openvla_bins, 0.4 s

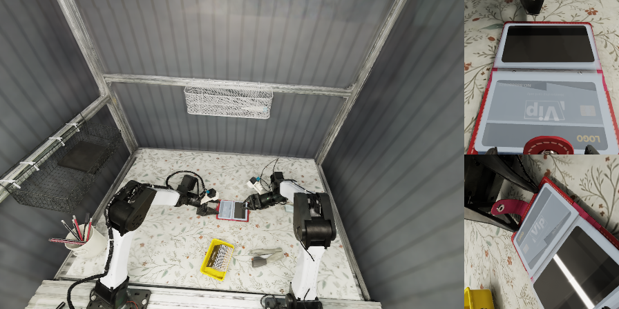R 67 241 867, -84 38 39, 49 21 85, 68. L -74 258 907, 87 37 32, -5 71 -70, 56. Camera 843, 3 -70 -71

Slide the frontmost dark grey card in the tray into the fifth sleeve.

138 133 132 97 144 141 158 128 128 128 128 128 128 149
